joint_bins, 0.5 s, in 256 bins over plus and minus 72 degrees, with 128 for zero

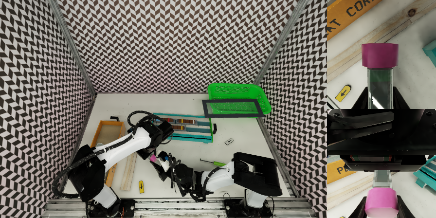R joints 75 103 36 55 24 4, 182 114 129, 62 75 -22, 77 -64 1, 35. L joints -45 88 68 -71 -22 -96, 229 169 133, 25 29 -93, 77 -64 1, 30. Camera -129 80 883, 63 -1 -77, -1 -100 1

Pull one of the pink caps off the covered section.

129 126 125 128 129 129 64 129 128 128 128 126 129 48
